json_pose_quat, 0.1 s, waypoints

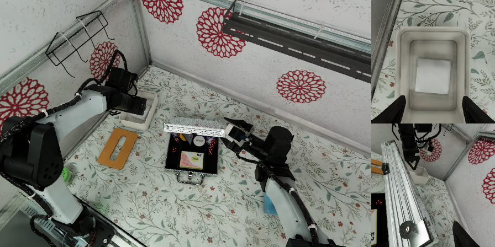R 485 42 181, 19 97 -15, 89 -10 45, 52. L 448 411 94, 45 13 -88, 27 -96 -1, 76. Camera 154 -3 764, 42 24 -87, 49 -87 -1
{"right": {"position": [0.485, 0.042, 0.181], "rotation": [0.286, -0.456, -0.607, -0.584], "gripper": 0.052}, "left": {"position": [0.448, 0.411, 0.094], "rotation": [0.037, -0.961, -0.130, -0.241], "gripper": 0.076}}

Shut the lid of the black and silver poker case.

{"right": {"position": [0.461, 0.036, 0.181], "rotation": [0.194, -0.396, -0.660, -0.609], "gripper": 0.051}, "left": {"position": [0.409, 0.407, 0.099], "rotation": [0.035, -0.964, -0.128, -0.231], "gripper": 0.042}}
